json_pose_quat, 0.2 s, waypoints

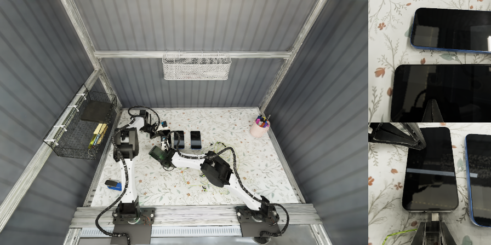R 366 165 15, 74 7 -67, 12 -99 2, 18. L 485 202 23, 11 -65 -75, -99 -12 -4, 0. Camera -117 54 894, 63 0 -77, -1 -100 -1
{"right": {"position": [0.366, 0.165, 0.015], "rotation": [0.013, -0.911, -0.058, -0.408], "gripper": 0.018}, "left": {"position": [0.485, 0.202, 0.023], "rotation": [0.222, 0.696, -0.625, 0.275], "gripper": 0.000}}

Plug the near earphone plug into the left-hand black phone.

{"right": {"position": [0.367, 0.170, 0.019], "rotation": [0.017, -0.912, -0.065, -0.405], "gripper": 0.000}, "left": {"position": [0.479, 0.204, 0.018], "rotation": [0.224, 0.702, -0.624, 0.259]}}
